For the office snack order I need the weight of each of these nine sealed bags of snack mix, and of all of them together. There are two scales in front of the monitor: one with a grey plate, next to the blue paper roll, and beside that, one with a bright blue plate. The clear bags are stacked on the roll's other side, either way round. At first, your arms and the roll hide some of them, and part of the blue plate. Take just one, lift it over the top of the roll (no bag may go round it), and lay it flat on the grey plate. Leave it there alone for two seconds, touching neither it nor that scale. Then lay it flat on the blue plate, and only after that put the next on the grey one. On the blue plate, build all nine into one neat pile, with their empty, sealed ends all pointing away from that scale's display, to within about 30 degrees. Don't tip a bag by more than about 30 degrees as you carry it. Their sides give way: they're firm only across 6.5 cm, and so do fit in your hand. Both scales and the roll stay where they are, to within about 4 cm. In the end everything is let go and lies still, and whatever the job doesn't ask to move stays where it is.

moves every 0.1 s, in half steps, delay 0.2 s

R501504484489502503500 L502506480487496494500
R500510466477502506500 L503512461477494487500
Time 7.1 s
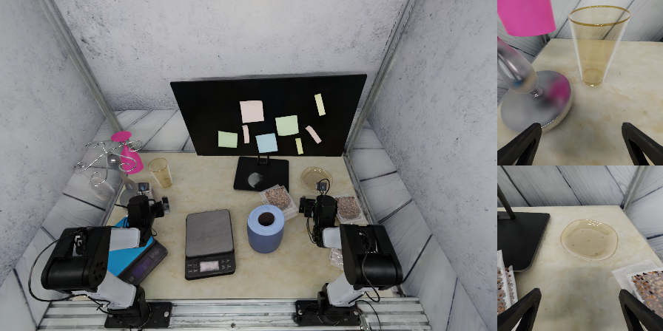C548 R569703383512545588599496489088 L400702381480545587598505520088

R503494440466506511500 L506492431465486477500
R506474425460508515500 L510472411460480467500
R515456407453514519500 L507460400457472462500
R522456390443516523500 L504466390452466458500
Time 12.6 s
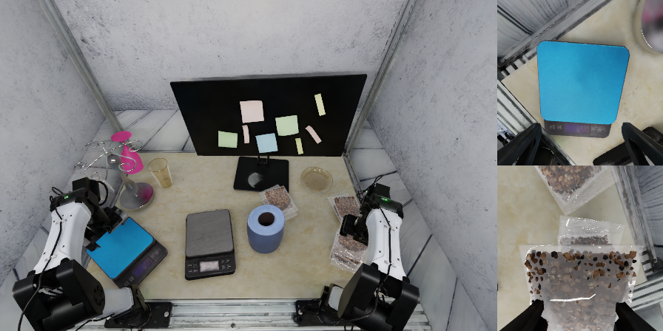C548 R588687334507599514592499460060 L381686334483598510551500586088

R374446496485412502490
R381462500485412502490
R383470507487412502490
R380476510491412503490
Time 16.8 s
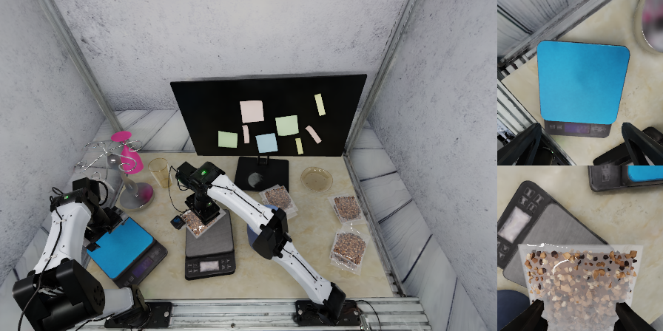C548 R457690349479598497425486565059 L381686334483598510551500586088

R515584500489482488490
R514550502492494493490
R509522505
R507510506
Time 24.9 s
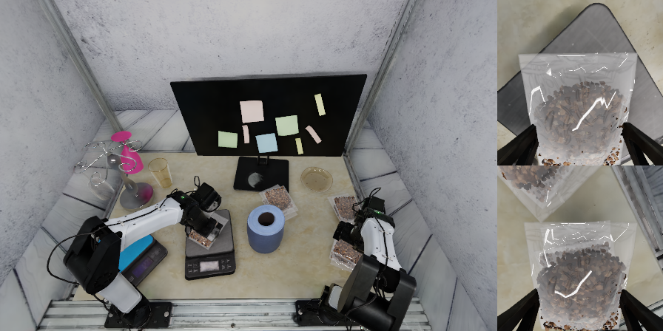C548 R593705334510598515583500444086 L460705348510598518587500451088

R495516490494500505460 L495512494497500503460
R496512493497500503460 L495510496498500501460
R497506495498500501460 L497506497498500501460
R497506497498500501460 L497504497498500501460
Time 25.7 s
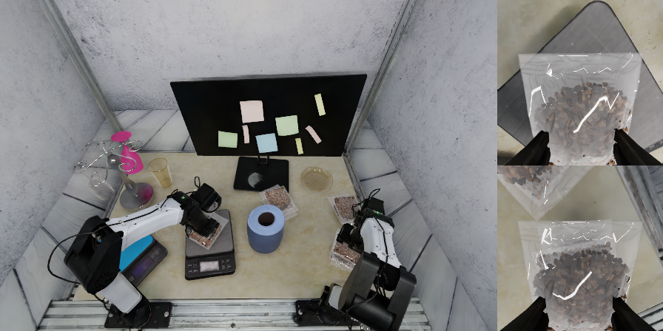C548 R593707333509599514583500444059 L460706348510598517587500451057

R466406480488496507490 L458472485493482502490
R447362490493490504490 L429466481493466502490
R414346510500482500490 L392462476494438500490
R386356510502478499490 L372460474496418501490
R361386504500476500490 L376462475500410500490
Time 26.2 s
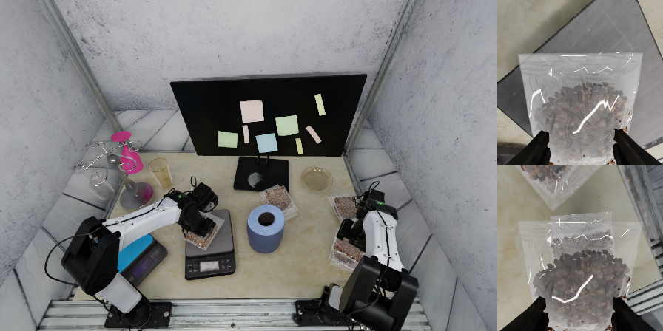C548 R590698332506599509584500446059 L456705347507599515590500456056

R355404503498476499490 L381468479501406502490
R352420508499476498490 L385474478503406503490
R354430515501476498490 L385476480505406506490
R350444520501478496490 L379476480507408506490
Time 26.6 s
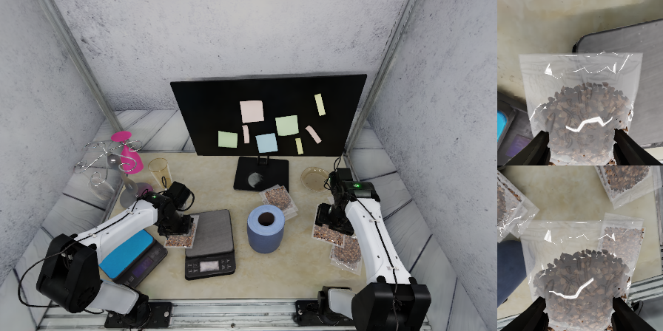C548 R568679338504599514594501466059 L437702343502599513600498497056

R349450522505478497490 L374476481510412507490
R348458526507480498490 L352478479512418508490
R350464526509482498490 L336480476512426508490
R380470523509488498490 L326494475510428509490
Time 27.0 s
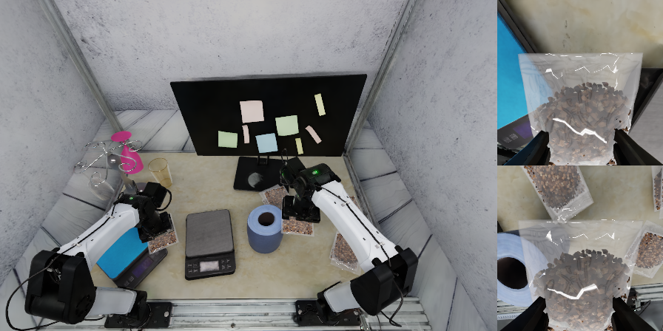C548 R536671342501599513600500491059 L416701341493599513587499549057

R406476520508492500490 L329510478508432509490
R455478512508500500490 L368522479504452507490
R484478506508504500490 L400528485502468507490
R501478504508506500490 L445514494502488507490
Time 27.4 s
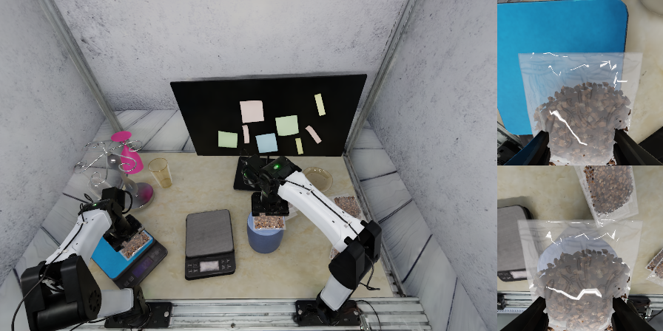C548 R515669345499599514600500503059 L389702335487599510557499582057

R503478503508504500490 L472500504504498507490
R501478502508502500490 L483488507506502508490
R501478502506502500490 L488488505504502507490
R501478502506502500490 L489488503502502507490
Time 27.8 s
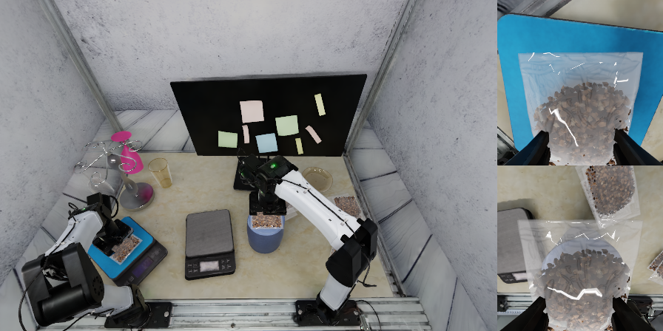C548 R514669345500599514600500501059 L381707334486599508548500587057

R499484502 L489488501502502507490
R502494501 L489488501503502505490
L491488502
L493490502
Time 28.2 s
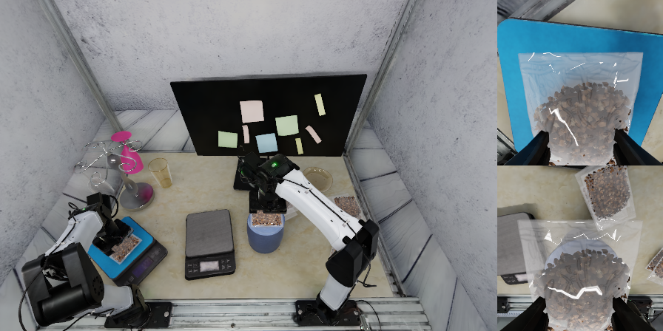C548 R514667346500599517600500500059 L381707334485599508549500587057

L496490505
L497494503
L499496504
L499496504
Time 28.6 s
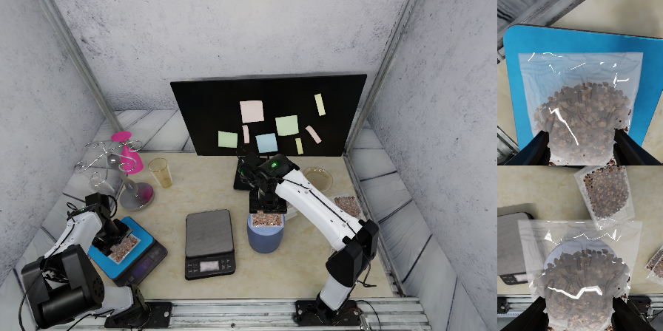C548 R515667346501599517600499500059 L380706334484598509550500587057

L499496504
L499496504
L499496504
L499498502
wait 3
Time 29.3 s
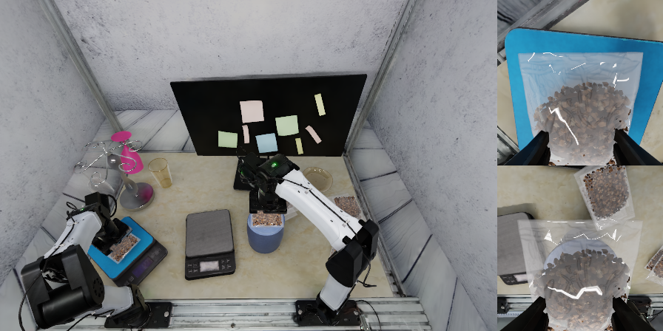C548 R515667346501599517600499500059 L380705334484598509550500587057

R479500502501498502490 L499512502
R458500502 L498526501
R413500505501488502490 L498524501
R381510508499482502490 L501526496
R359524510500474500490 L504524493494500498490
R353532510500470500490 L505524491492500498490
R353538510502466501490 L507524490492500498532
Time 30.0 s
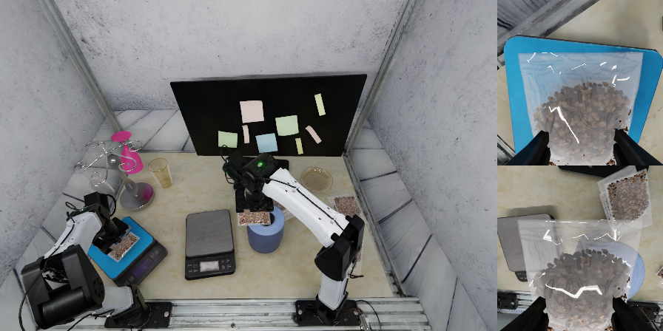C548 R503664346496598519600503506059 L379705336482598512549498587057

R353546510502462501490 L508522488493500496532
R364574509501458496490 L507518490494500498527
R372598510498456493490 L504512493
R397628509495458490490 L508486486493500496500
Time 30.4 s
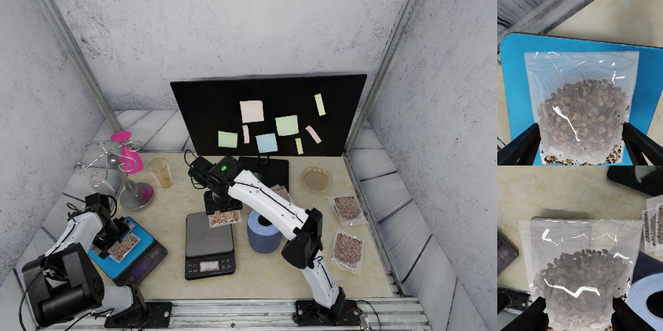C548 R476669349489597522597505526059 L379707335482598511549499587086

R414646510494462492490 L513460479490500493500
R446650505493468494490 L511414483492500493500
R460648503496474499490 L509372492
R476622497496482499490 L502372501502500501500
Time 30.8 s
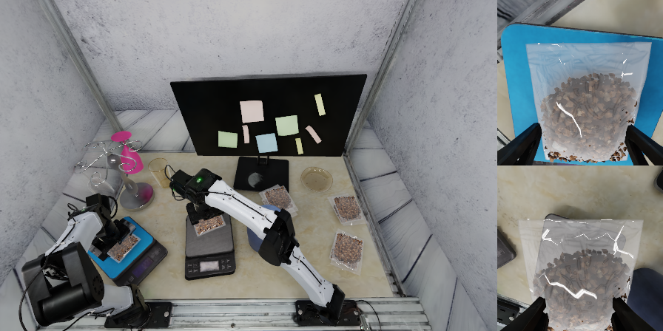C548 R462687350492598518590500543059 L380706333484598507549502587087

R483582493497490503490 L502388501506500502500
R480532498500494508490 L508438488
R480514496500496508490 L509470484
R485512494498496506490 L508484486
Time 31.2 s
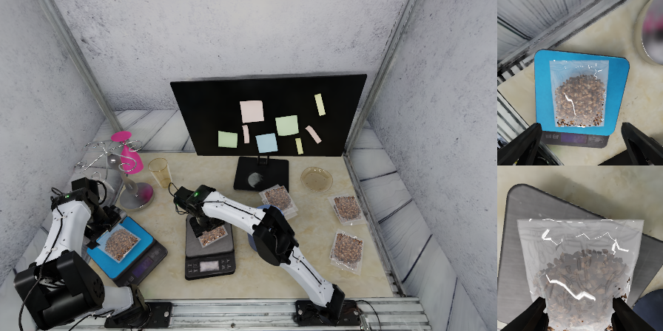C548 R462706349496599514587496549059 L378688337482598511549499587087

R490512491497496503490 L507484492
R495510490496496501529 L506484495
R495510488496496501529 L505484497
R497512489496496501525 L502484499
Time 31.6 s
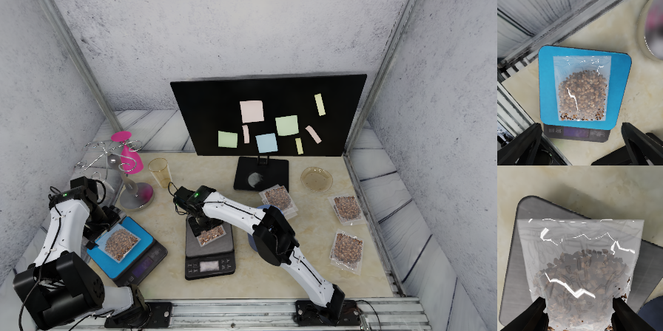C548 R460706350494599516587498549060 L379687335483598508549501587087

R498510491 L500486500
R499504496 L499492502
L502500501
R512474495497500495500
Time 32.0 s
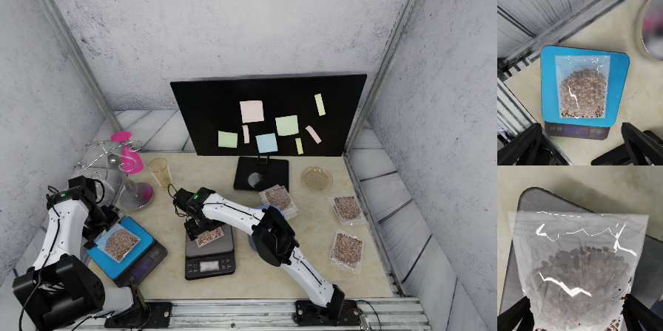C548 R459708349493599514586499550086 L379685335483598510549500587087

R522450490495502490500
R526396491497512495500
R531362493499522498500
R565360492500534500500
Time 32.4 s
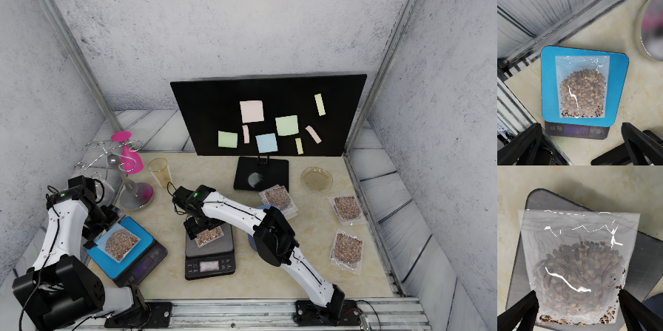C548 R459702348492599513586500551086 L379685335483598510549500587087

R599374490500542500500
R649422482495548490500
R673428487497552491500
R688440493500554494500
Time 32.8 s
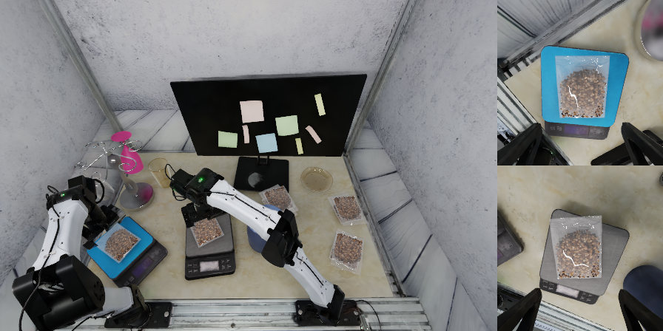C548 R462682347487598516590504543086 L379685335483598510549500587087

R685454497504552495500
R683476494504544495500
R677486494506536495500
R677494494507526498500 L527502502498494499500
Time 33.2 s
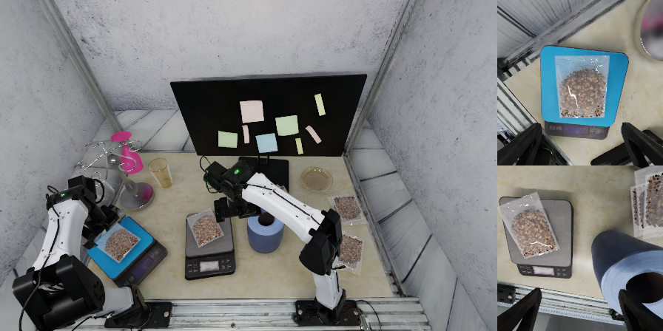C548 R494672343497599513598501518086 L379685335483598510549500587087

R675494494507520498500 L553502505499490498500
R676498492507516498500 L600500513500488500500
R672502491505514497500 L630500512500486500500
R669512488503516497500 L650502516498496501500
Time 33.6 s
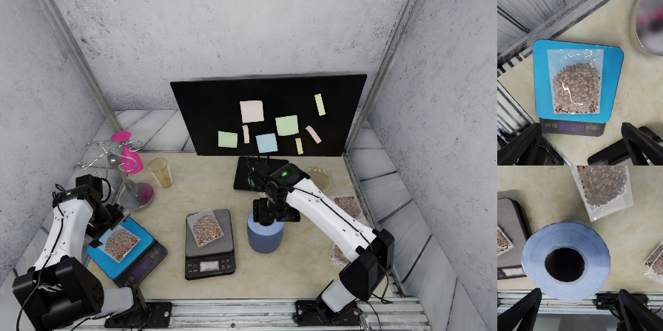C548 R524671340500599514600500500086 L385685337484598510549499587087

R667518487503514497500 L650504516497502503500
R664528489503514497500 L649506519496514505500
R663534492505514497500 L650506528498526506500
R659550498507514498500 L652504535503534505500
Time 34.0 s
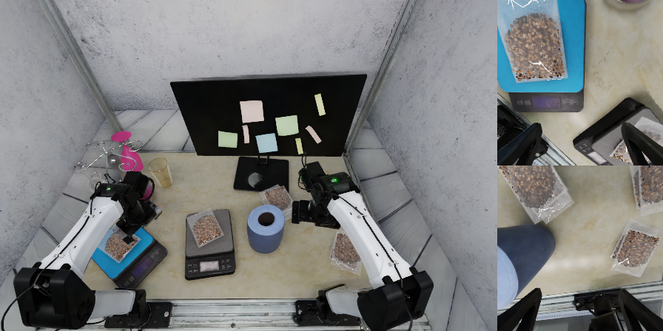C548 R555673338503599515599499483086 L412686340487598511558498581087

R656562503509512497500 L654506538505540506500
R632590504509510497500 L653514541507538504500
R612608509509510497500 L653520546507536504500
R567608505504504499500 L616532537507526504500
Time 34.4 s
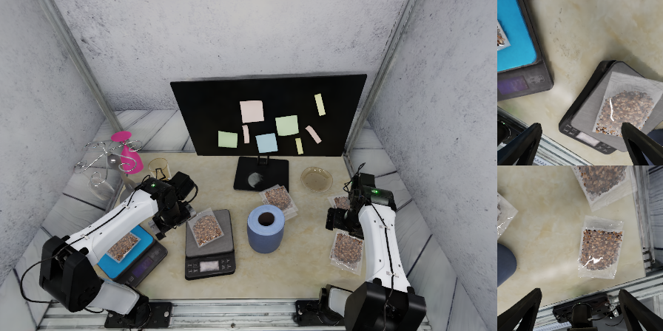C548 R582682334506599514594499466086 L439688342489599513577500564087

R534594506501502502500 L581538528505516506500
R516554511 L536526519505506506500
R509524513 L513512520505500504500
R508506515 L505500518508498502500
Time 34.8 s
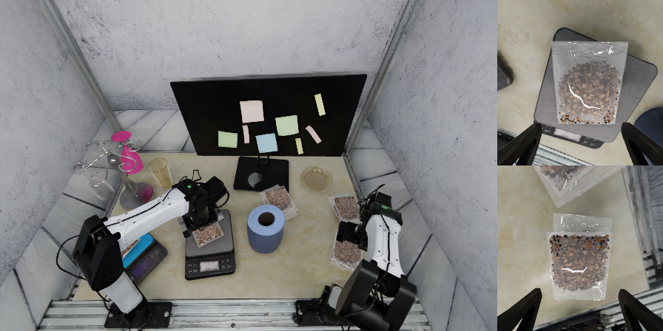C548 R592699331506599512592499461086 L459693345491599514587501550087

R506504508 L501498517505498504500
R503506503 L500498515505498504500
R500506500 L500498515505498504500
R501506498 L501500511
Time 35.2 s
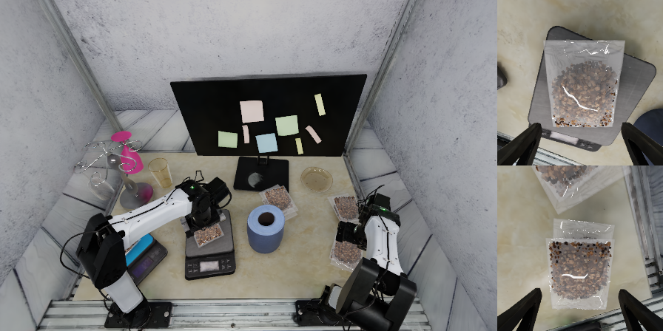C548 R593700333507599515593499462086 L460694346491598515587500550087

R501504498 L500502508
R501504498 L499502504
hold
hold
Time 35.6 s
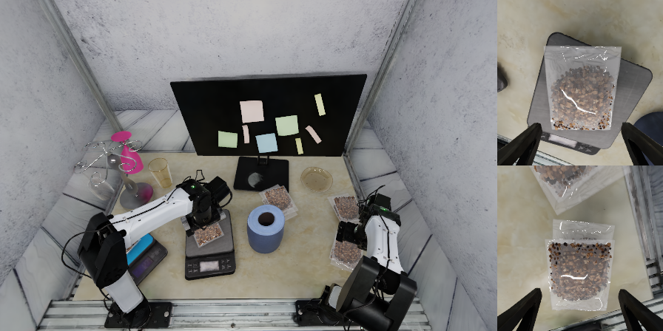C548 R593701333506599515592500462086 L460694347490598517586500551087

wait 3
R498530501 L497530510498502499500
R497560503 L494558519498506499500
R497574503 L494578515498506501500
R503568509 L492584506498506501500
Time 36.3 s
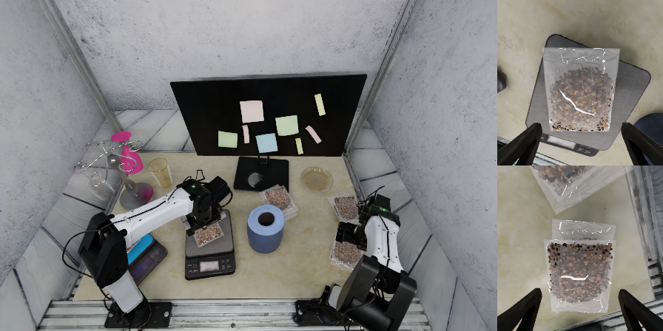C548 R593702333506599515592500461086 L460694348490598517586500551087

R509536517507502496500 L498554501
R513512520508502494500 L501526502
R511496520508502494500 L503510505
R507494512506502495500 L498508499
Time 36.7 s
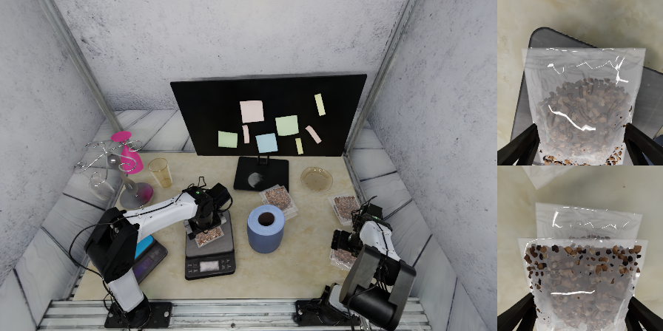C548 R591714331504599512592501462086 L459705349489598517587502550087

R504496507 L495508496
R503496505 L493508494
R501496502501502498460 L493506494498502501460
R502496501501502498460 L497502495498500501460
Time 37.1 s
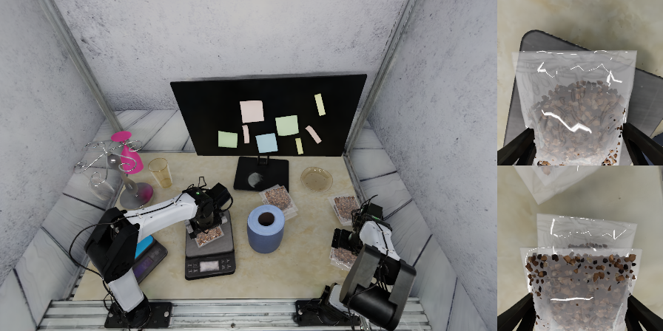C548 R592714333505599514592500461086 L459706350490598518587500549087

R502498501501502498460 L499500498498500499460
R502498501501500498460 L499500498498500499460
R502498501501500498460 L499500498498500499460
R502498501500500500460 L501500498498500499460
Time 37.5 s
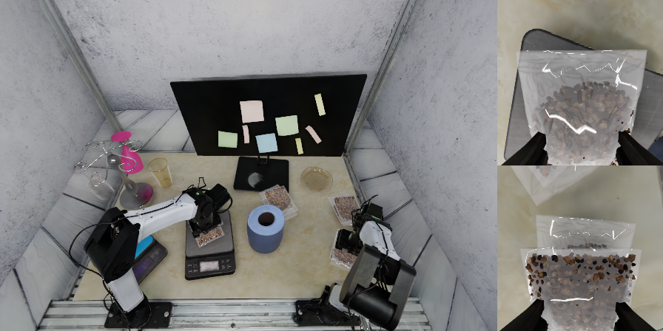C548 R592714333505599514592501460059 L459707350490598518588501548060

R495474490495498503490 L495484494
R486450477490494505490 L492470491496500501490
R477396479488476505490 L464460487496496501490
R467356484488458505490 L436452483498492499490
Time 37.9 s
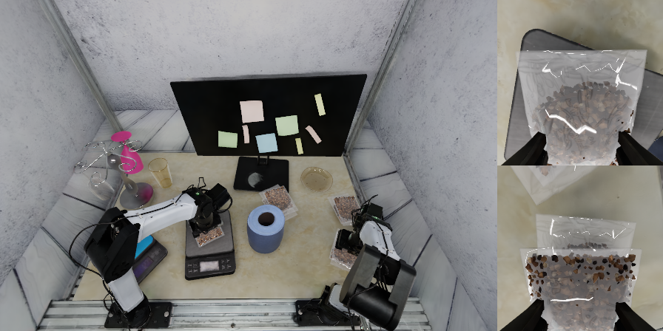C548 R592713332505599513592501460059 L459707350489598517588501548060

R442342493489438503490 L396446479502480499490
R416350489486424504490 L365448468502472499490
R385382487484414506490 L346460462500466500490
R374404487484412504490 L344468462500464500490
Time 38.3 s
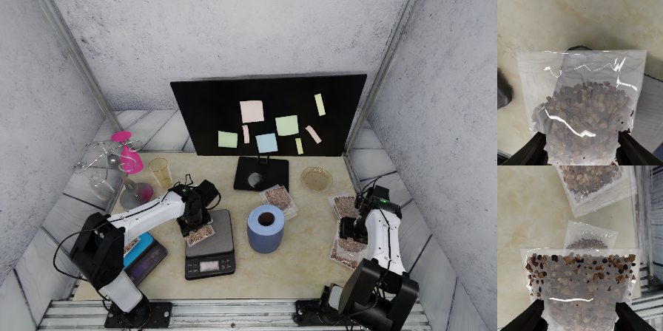C548 R588691336505599515598499479059 L447701348488598515583502555060

R367430492486410504490 L346476462499466502490
R367444498486412504490 L350478465501470502490
R365460505490412505490 L349484467503478503490
R361466511494412507490 L348488471504486501490
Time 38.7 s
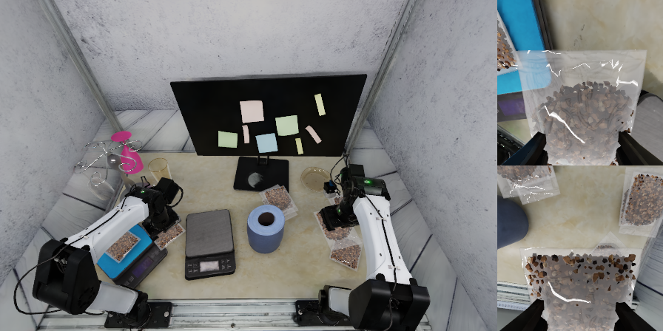C548 R568674338499599514596497527059 L420697343485598512567501574060

R352474512498412508490 L354498473504490501490
R347476517498414508490 L358506480506490502490
R340484519500420508490 L391514486506494502490
R337488520500426506490 L420516495506496500490
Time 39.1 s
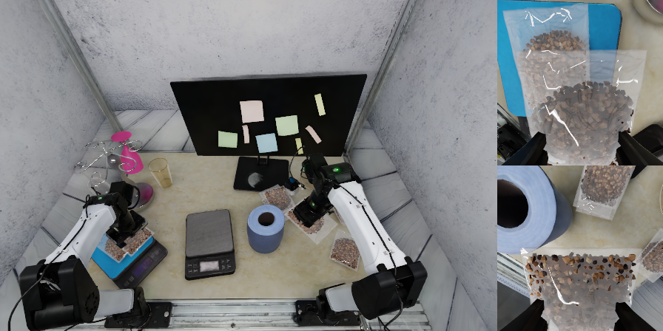C548 R544668341492599511573498569059 L393697336483598508552502585060

R366494516498446506490 L460512507504504499490
R394496514498462506490 L485506514506508500490
R441498508498480506490 L495498515506508502490
R472498502498490506490 L498496514506504502490
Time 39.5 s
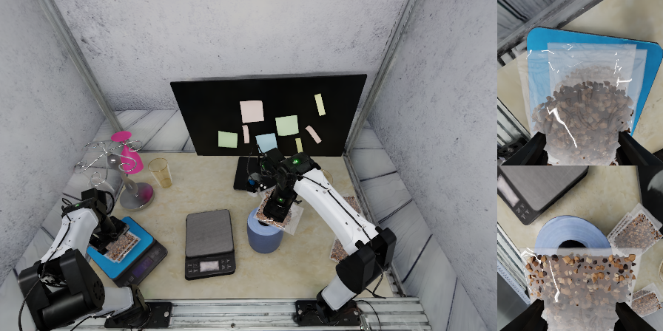C548 R520667344487599508543499590059 L380699332484598506547502588060

R489498501497494503490 L498496512506502502490
R492496500497496503490 L497496511506502502490
R492496500497496503490 L497496511
R492498500497496503490 L498496508
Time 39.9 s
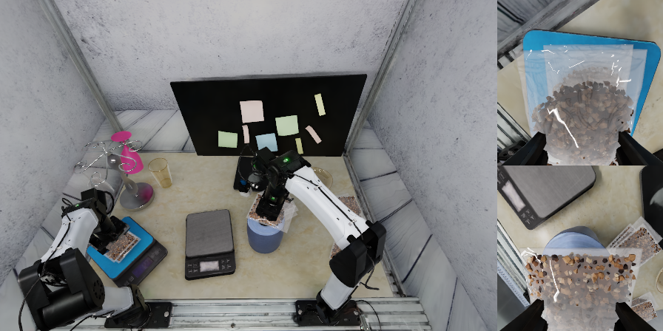C548 R516667345487599507539499592059 L380700333484598507549502587060

R492500498497496503490 L498496506
R495502496 L499496504
R499502498 L499496502
hold
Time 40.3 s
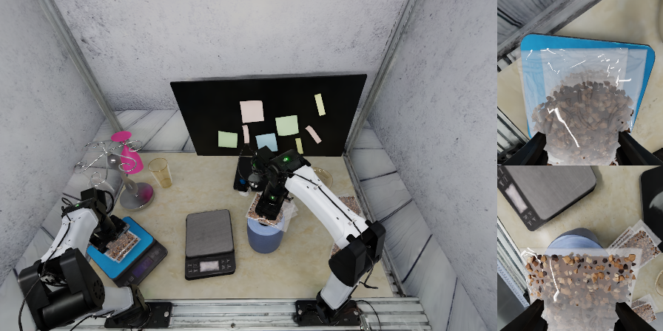C548 R515667345485599507538499593059 L380700334484598509549501587060

hold
hold
hold
hold
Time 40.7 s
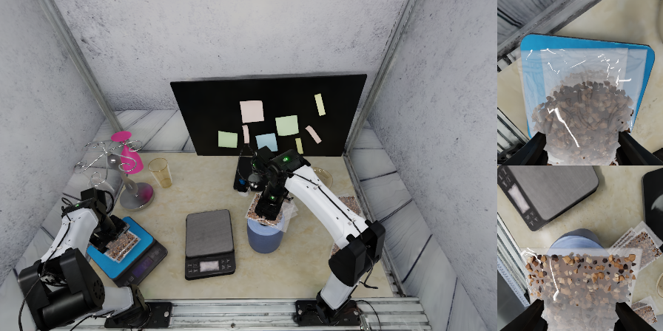C548 R514667345484599506537500593059 L380700334484598509549500587060

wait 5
R477502499501492498490 L499514502
R456502501501484498490 L502530501
R409500504503462497490 L502530501
R374498508507446498490 L504526495
R355498509514430502490 L501518496
R355502509517420505490 L502516494
R366506508521416508490 L504516495496498499529
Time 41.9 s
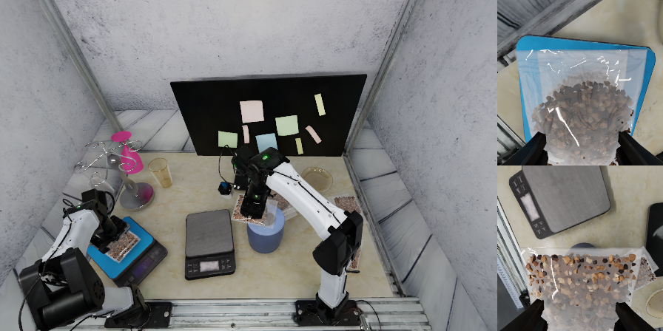C548 R499667346484599504518499598059 L379701335483598510549500587060

R370506509522414511490 L504516493496500499529
R374516504522414511490 L504514493496498499525
R374524504522412511490 L502512492
R392556499517412505490 L506492487495498496500
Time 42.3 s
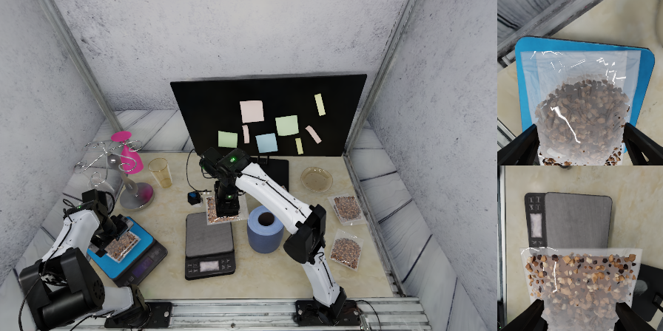C548 R479669348479598505482491598059 L379701335483598511549499587086

R407584497513410500490 L507472483491498495500
R450620491502414486490 L506436485493500496500
R473638494497416480490 L504402493
R505642489488430476490 L500402500500500500500
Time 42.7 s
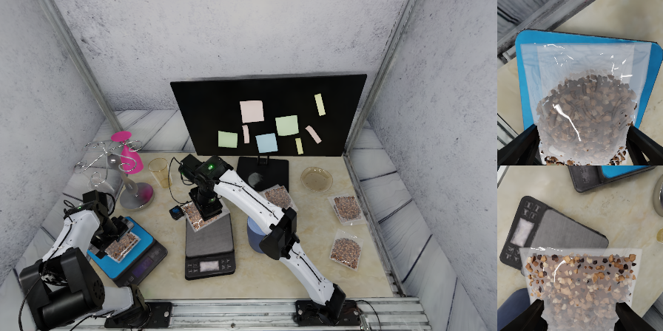C548 R459679350473596503440481577059 L380701333484598508549501587087

R518638489484442476490 L500414500502500501500
R519612491487464481490 L505450491
R508584494491480489490 L505472489
R502548499495492496490 L507486490
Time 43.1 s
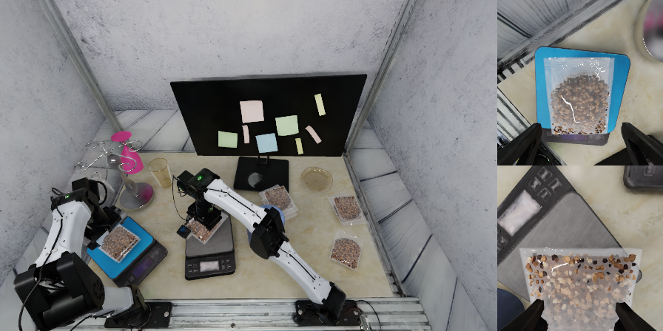C548 R459701348488599489416495554059 L379688336483598511549499587087

R497520503 L504486493
R499510502 L503486497
R499510502 L501486498
R499510502 L500486500
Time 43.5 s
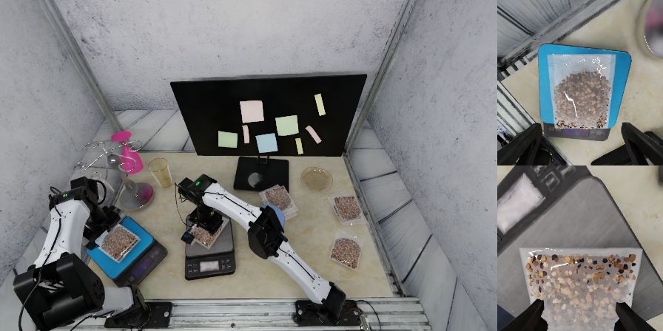C548 R460708347492599486413500549059 L379687335484598509549501587087

R499510502 L500488500
R499510502 L501494498
R500510500
R500510500
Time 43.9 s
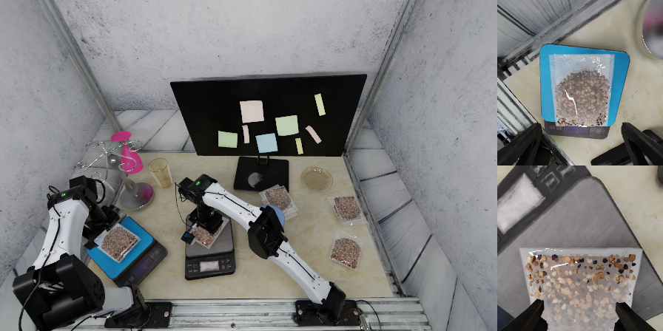C548 R460708347491599486413499549059 L379685335483598509549500587087

R500510500
R500510500
R500510500
R500510500499500498528
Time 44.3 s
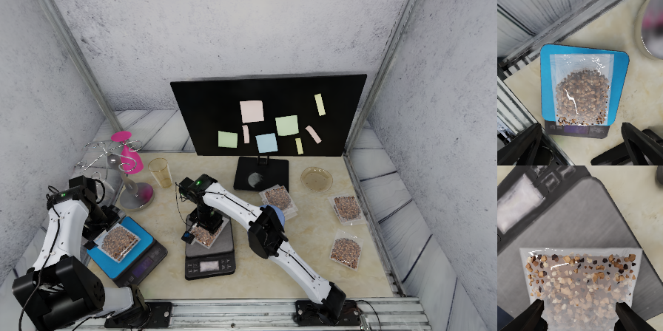C548 R460708347491599486413499549059 L379685334483598509549500587087

R500510500499500498528
R500510500499500498525
R504508499
R504508499
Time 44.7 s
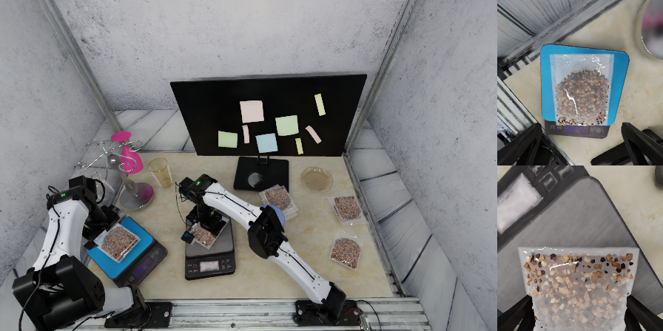C548 R459708347490599486413498549086 L379685334483598509549500587087

R504508499
R505482497500504500500
R507458496501506502500
R522414496503534503500
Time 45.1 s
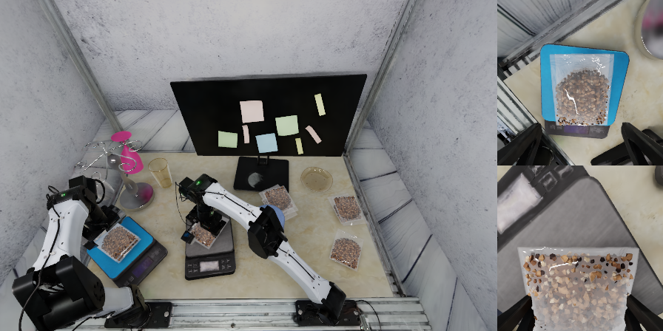C548 R459708347490598486413499549086 L379685334483598509549500587087

R537370494505562504500
R558346494506584502500
R572330496510596503500
R585350496508600500500
